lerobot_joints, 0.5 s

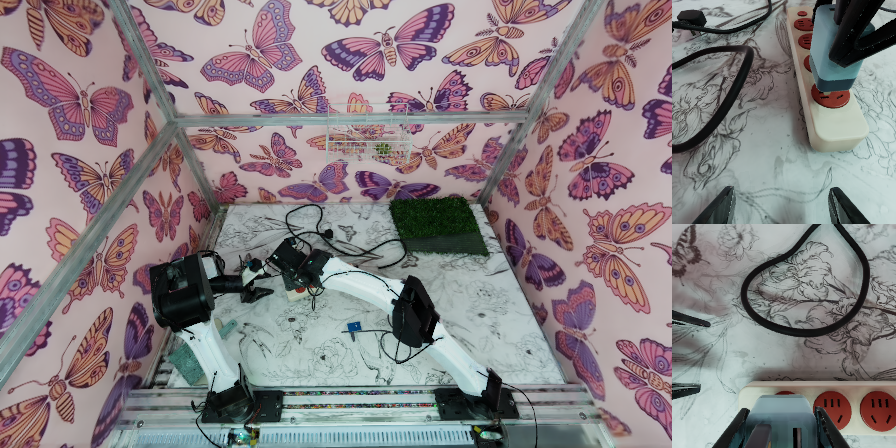R joints 61 142 132 -52 18 33, 338 182 94, 48 24 -84, 39 -92 -4, 40. L joints 22 116 62 -43 60 97, 343 285 38, 28 -82 -50, -95 -31 -1, 57. Camera -121 60 871, 66 0 -75, -1 -100 0
{"right_j1.pos": 60.6, "right_j2.pos": 141.8, "right_j3.pos": 132.1, "right_j4.pos": -52.3, "right_j5.pos": 17.5, "right_j6.pos": 33.5, "right_grip.pos": 44, "left_j1.pos": 21.8, "left_j2.pos": 115.8, "left_j3.pos": 62.0, "left_j4.pos": -42.5, "left_j5.pos": 59.5, "left_j6.pos": 97.5, "left_grip.pos": 62}

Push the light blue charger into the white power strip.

{"right_j1.pos": 60.6, "right_j2.pos": 142.2, "right_j3.pos": 131.1, "right_j4.pos": -51.1, "right_j5.pos": 17.6, "right_j6.pos": 33.6, "right_grip.pos": 0, "left_j1.pos": 21.8, "left_j2.pos": 115.8, "left_j3.pos": 62.0, "left_j4.pos": -42.5, "left_j5.pos": 59.5, "left_j6.pos": 97.5, "left_grip.pos": 63}
